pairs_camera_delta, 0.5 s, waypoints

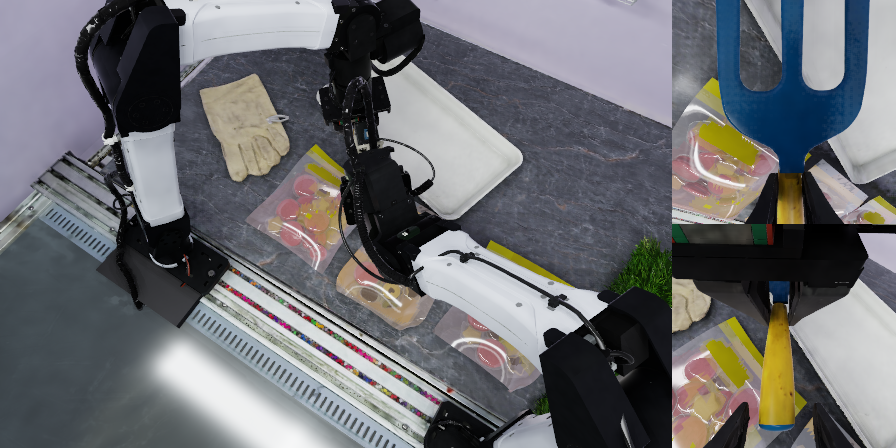R 55 -77 701, -7 -48 87, 98 -20 -3, 47. L 37 -155 732, 11 41 91, 98 -19 -3, 17. Camera 712, 1 -43 -90

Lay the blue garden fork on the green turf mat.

R: position x=-4 y=-13 z=+6 rotation rx=-0.1 ry=-0.4 rz=-0.2 grip=-1 | L: position x=+0 y=+0 z=+0 rotation rx=+0.0 ry=+0.0 rz=-0.1 grip=-15
